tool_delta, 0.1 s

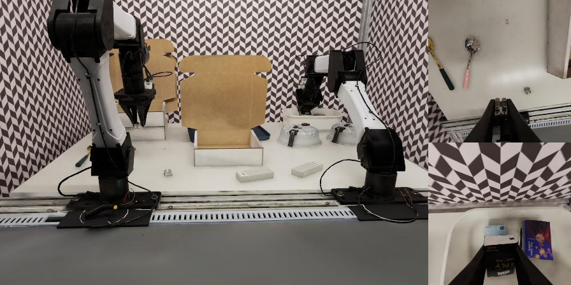R 387 259 1300, 1 78 62, 100 0 -1, 37. L -215 207 852, 2 99 15, 99 1 -16, 17. Camera 340, 0 30 95, 100 0 0

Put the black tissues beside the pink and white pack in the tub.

R501501498500500500494 L500500500500500500483
